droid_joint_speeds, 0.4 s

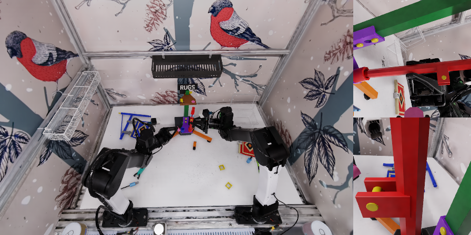R joints 16 116 66 36 -59 -20, 435 -30 175, 25 96 -12, 96 -23 14, 14. L joints -21 95 34 56 29 -69, 375 69 189, 63 -77 -8, -20 -26 94, 14. Camera -126 65 876, 65 -1 -76, -2 -100 -1

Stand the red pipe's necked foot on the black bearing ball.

[-0.01, 0.02, 0.16, -0.29, -0.03, 0.05, 1.00, 0.00, 0.00, 0.00, 0.00, 0.00, 0.00, 1.00]
